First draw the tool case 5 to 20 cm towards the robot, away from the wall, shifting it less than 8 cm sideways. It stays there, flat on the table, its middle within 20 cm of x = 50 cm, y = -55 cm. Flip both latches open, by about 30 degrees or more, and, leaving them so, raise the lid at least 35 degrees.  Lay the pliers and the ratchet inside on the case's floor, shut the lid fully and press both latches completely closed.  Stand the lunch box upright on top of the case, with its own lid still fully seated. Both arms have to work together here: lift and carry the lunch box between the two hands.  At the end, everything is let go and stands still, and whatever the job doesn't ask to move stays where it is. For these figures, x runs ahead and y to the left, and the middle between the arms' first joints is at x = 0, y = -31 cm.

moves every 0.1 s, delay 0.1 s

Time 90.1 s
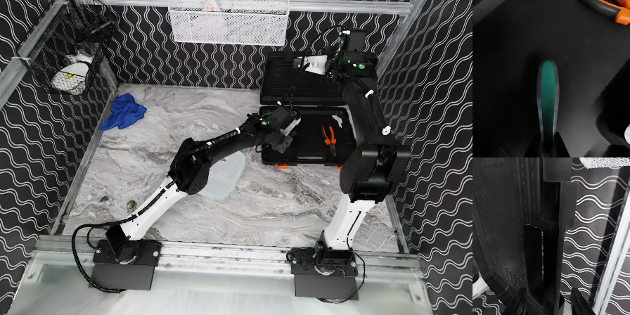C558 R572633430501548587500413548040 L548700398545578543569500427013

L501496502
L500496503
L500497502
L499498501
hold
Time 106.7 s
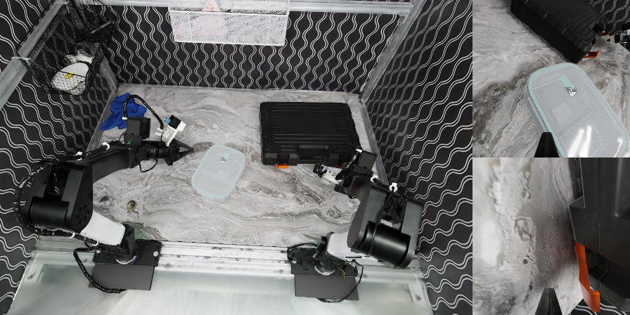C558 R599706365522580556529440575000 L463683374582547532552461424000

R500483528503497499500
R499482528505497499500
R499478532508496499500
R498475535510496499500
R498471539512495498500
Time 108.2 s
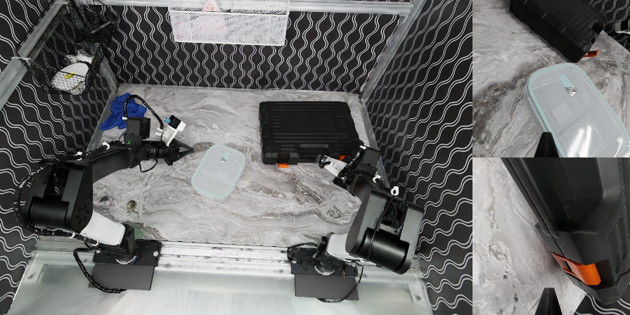C558 R595702366512577563549441563000 L463683374582547532552461424000

R458507487496511520500
R457508486495513520500
R460509485494514520500
R461508486493515519500
R463508486493516519500
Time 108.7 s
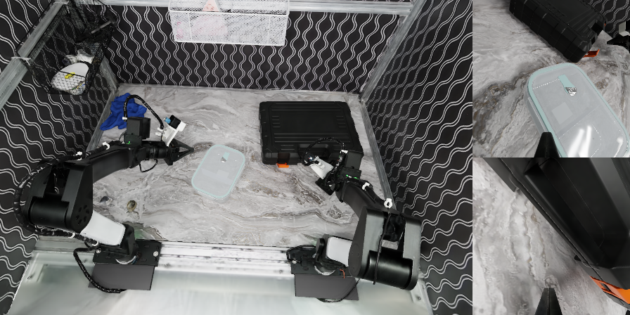C558 R578703363500579561566454560000 L463683374582547532552461424000

R463508486493516518500
R464508486493516518500
R464507487494517518500
R465506490494517518500
R465505493495517517500
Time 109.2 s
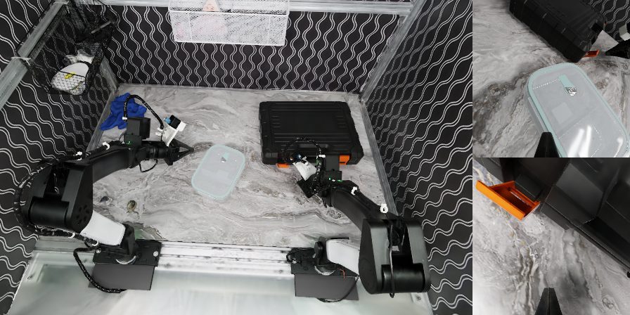C558 R559706358487582556583478551000 L463683374582547532552461424000

R465503499496517517500
R464503504496517517500
R472503512497516514500
R480499522499515511500
R489490533502512507500
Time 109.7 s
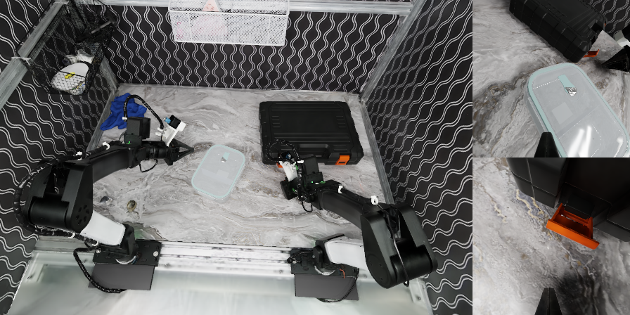C558 R546709357480583552592497540000 L463683374582547532552461424000

R493483539505509504500
R496478539506506502500
R499479535506505500500
R501477534508505500500
R502476535510505500500
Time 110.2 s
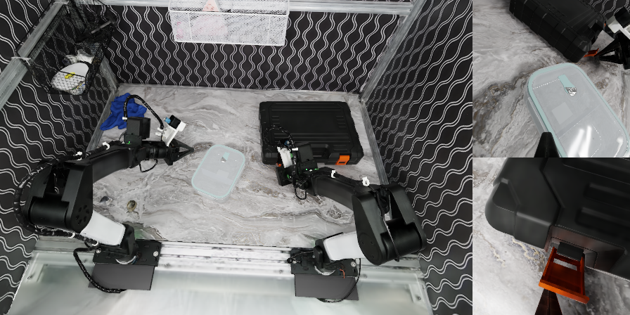C558 R542704369479580556595502533000 L463683374582547532552461424000

R502472539512506500500
R502468542514506500500
R502472536513505500500
R502477529512504500500
R503484511511497500500
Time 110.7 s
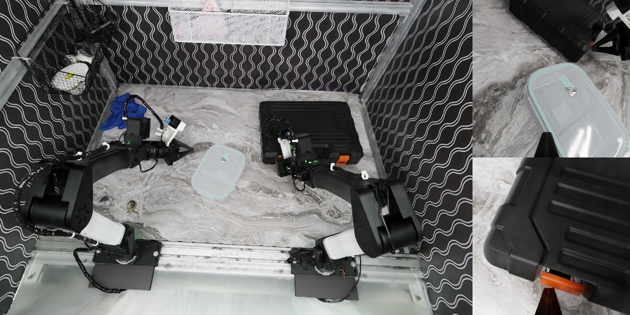C558 R542700374480578560595501530000 L463683374582547532552461424000

R503488497511490501500
R503492483511484501500
R501498471508479501500
R488500471505476500514
R477500475504474500511
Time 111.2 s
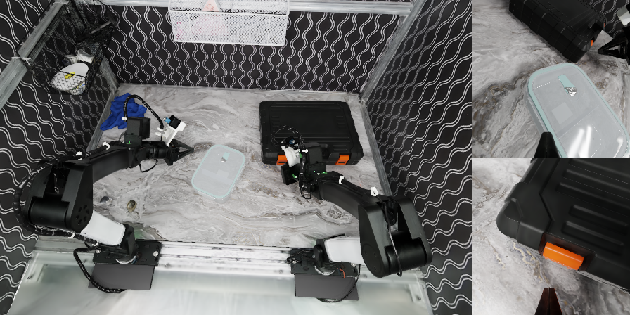C558 R544700366470573561590501543003 L463683374582547532552461424000

R465498481504473500524 L500513503
R457498481503473500515 L500525506500502500500
R453497482502473500524 L500538507
R454498484502475500517 L501547504498504501500
R455496487502476500525 L501544500499503500500
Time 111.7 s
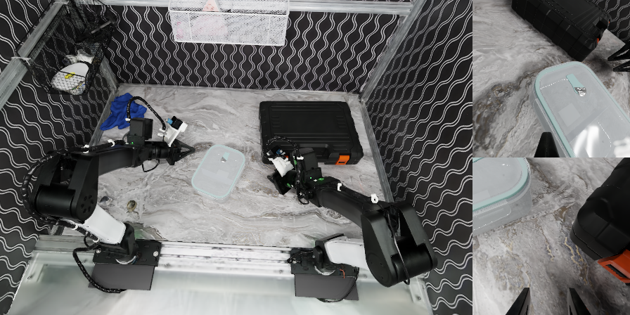C558 R531700359453572551575502567038 L464689377582548532552461424000

R454493489503476500517 L502538499501503500500
R454493490504476501525 L503536497501503499500
R458495491503477501517 L504534496501502499500
R469497494503482501509 L503526495
R476502497503487501505 L502516494
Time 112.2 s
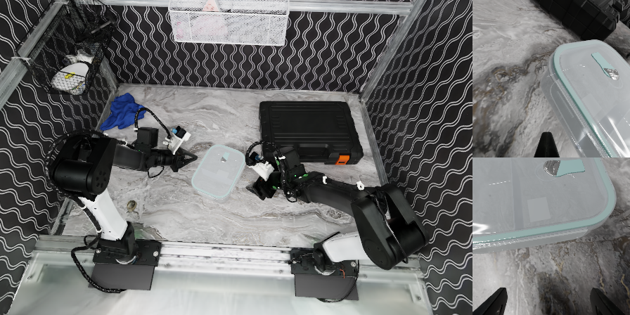C558 R514700354439572534552503586075 L464703378582548531552461424000

R480506499504490501505 L502508496
R482507500504492501500 L502508494
R486508502504494501500 L502510492498502499500
R489506504504496501500 L502511491497502499500
R492508503504496500500 L502510492496502499500
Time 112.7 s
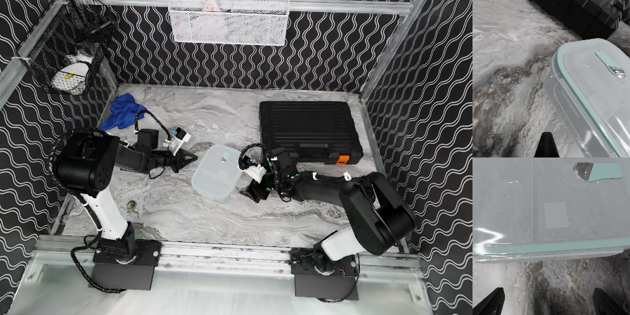C558 R509704353436571531546503589079 L464704379582547532551463423000

R493509501503497500500 L502506494497502500500
R495510500503497500500 L502502496
R495511500502497500500 L501501497
R495511501502498500500 L500501498
R495507501502498500500 L499501498
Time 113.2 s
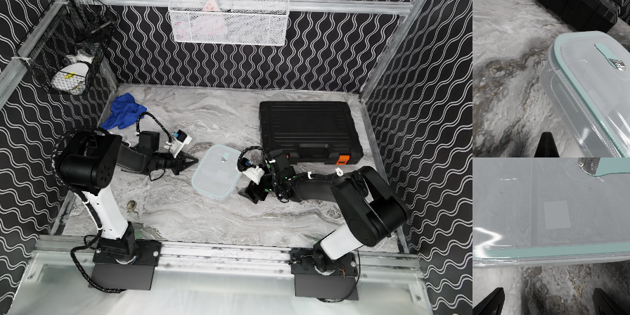C558 R508707354436570530545503589079 L465705377583547530550462422000

R496504500502498500500
R497502500502498500500
R497503500502498499500
R498503499 L500499502
R498503499 L500498502
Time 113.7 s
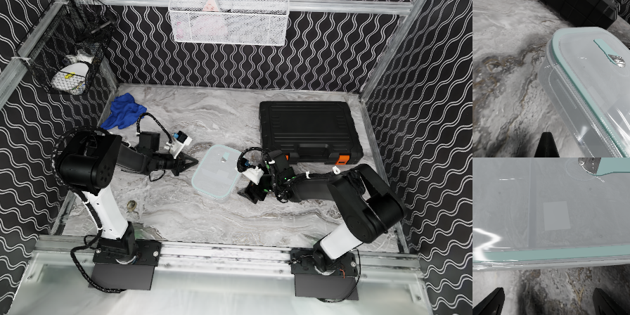C558 R507707354435570531545502589079 L465706376583548529550461423000

R499503499 L500498502
R499503500 L500498502
L500498502
L500498502
L500498502
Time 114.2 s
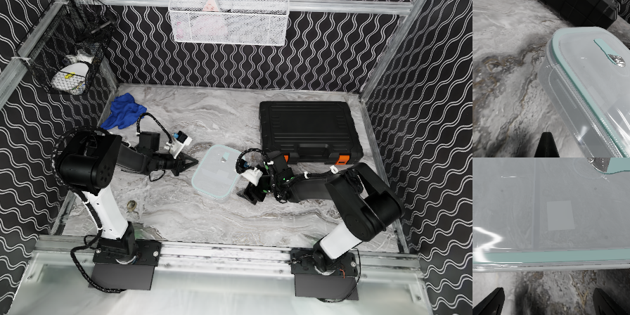C558 R507708353435570530543501590079 L465706376583548529550461423000

L500499502
L500498502
L500498502
L500499502
L500499502
L500499502
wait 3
R495500501500499500500 L507499496501499500500
R490500503 L514499491501498500500
R486497506501498501500 L517499488500499499500
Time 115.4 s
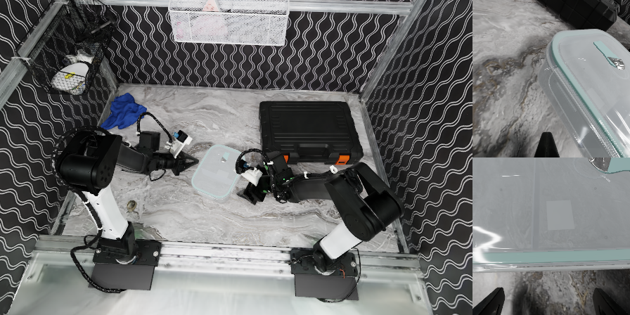C558 R506709353436571529542501591079 L467705376583547529549461422000

R483491511502499503500 L515499487499499499500
R483483514505499506500 L511497491500501498500
R482479514507499508500 L510496489499503497500
R482477514507498509500 L511495486499505496500
R479473516509498510500 L513495482499507495500
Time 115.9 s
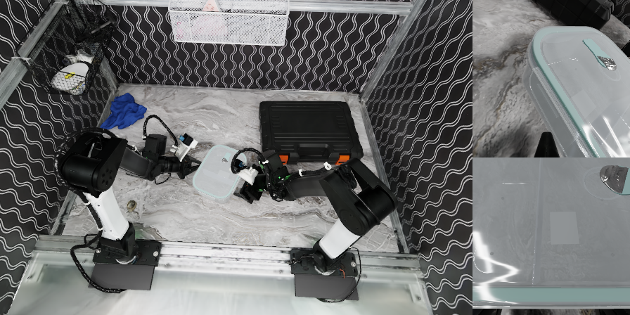C558 R503709355435570529541500591079 L470706373583547528549459423000

R479472516509498510500 L513495482499508495500
R480472515509498510500 L512495483499507496500
R481469516508498510500 L510492486500506496500
R480466516509498511500 L511489487501507495500
R480458517509498511500 L511481487501507495500
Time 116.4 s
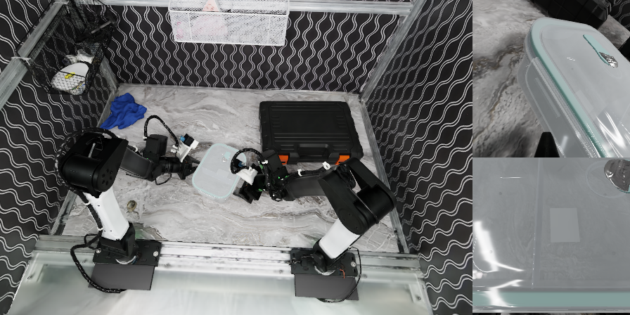C558 R503709355435570530541499591079 L471705373584547527548458423000

R479451517510498512500 L511475488502507495500
R481439516509498511500 L512464488501507495500
R483430515509498511500 L513458488499507496500
R486425514509498510500 L514455487498507496500
R488426512508498510500 L514456486496508496500
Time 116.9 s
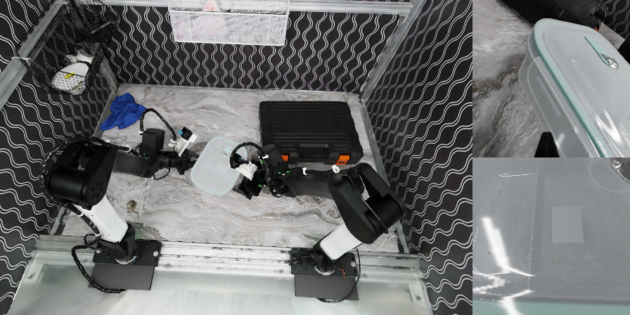C558 R502698357434568531541498591079 L471692375585544531548463421000

R489429510506497509500 L515460483495508497500
R490432509506497509500 L515462482494508497500
R495437510506496508500 L519466483493508497500
R500442511506496508500 L524470484493509497500
R508452516506495508500 L533480489494509497500
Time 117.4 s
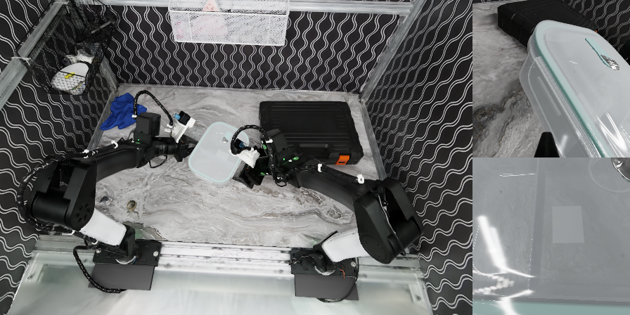C558 R503684358434568532542498591079 L473678377585543531548464420000

R514461519506495507500 L539487493494508497500
R519468523507494507500 L544494497495508497500
R521470525507494507500 L547499502495507497500
R521472527508493508500 L548500505496507497500
R520474528508493508500 L548499507497506497500
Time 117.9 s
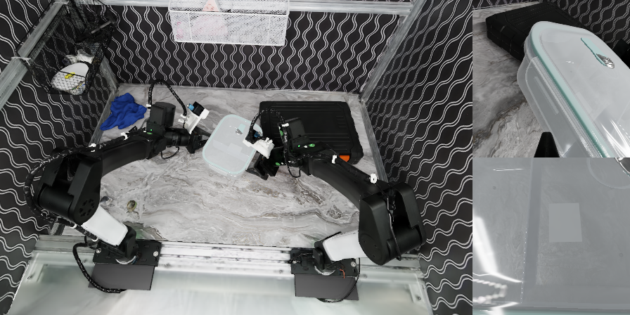C558 R515681363435570530542500591079 L484673380585544529547462420000

R520475528508493508500 L549498508498506497500
R520475527508493507500 L549497507499506497500
R520476527508493507500 L549496507499506496500
R520477526507492507500 L550496506499507496500
R520478525507492508500 L551497506499507496500
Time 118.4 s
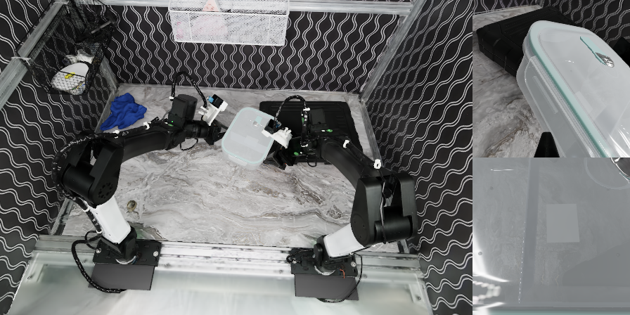C558 R529681372435570530541500591079 L498673389585544529548461421000

R520479524506493508500 L553497505499507497500
R520480522505493508500 L553497503499507497500
R519480522505493508500 L553497502499507497500
R518481521504493509500 L554498501499507497500
R518482519503493509500 L555499500498508497500
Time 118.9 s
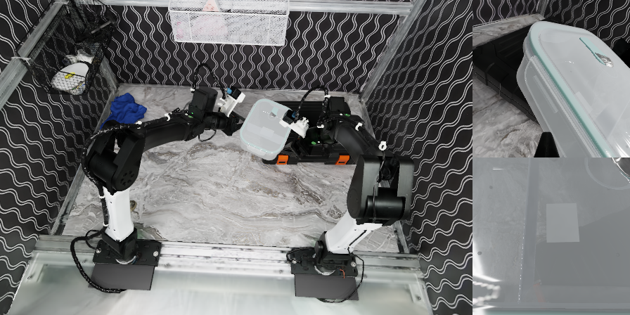C558 R544680382435570530540499591079 L512673398585543531549462421000

R518483518503493509500 L556500498498508497500
R517483518502493510500 L556499497498509497500
R516483517502494510500 L557499496498509497500
R516483516501494510500 L557499495497509498500
R515483515501495510500 L558501494497509498500
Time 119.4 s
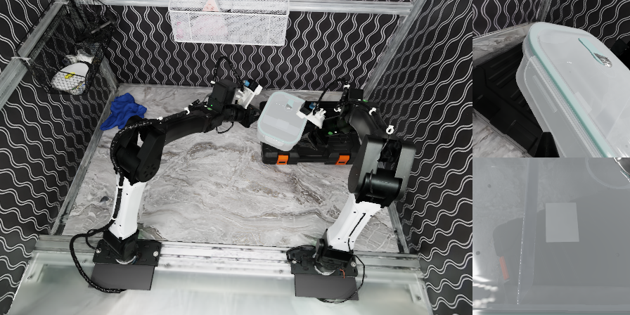C558 R560680392435570530539497592079 L528672408585542532549462421000

R514484515500494511500 L558501493497508498500
R511488513500495511500 L556506491497508498500
R508491511499495512500 L555510489497508498500
R502496506499495512500 L549516485497509498500
R497499504499495512500 L544519482497509498500
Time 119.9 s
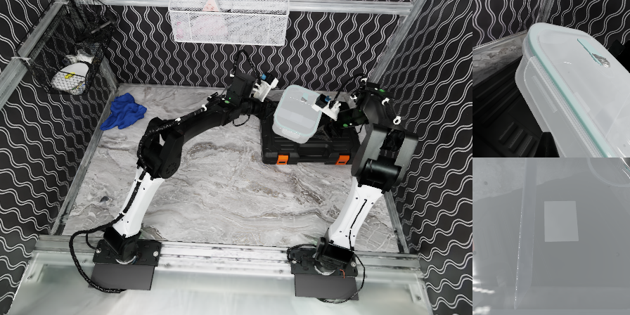C558 R573682400436570530538496592080 L541673415585542533549462422000

R490502500499496512500 L537524478497509499500
R486503499499496512500 L533525477497509499500
R483503498499497511500 L529528476497509500500
R482505497500497511500 L527532475497508500500
R486502496499498510500 L521528480497506500500
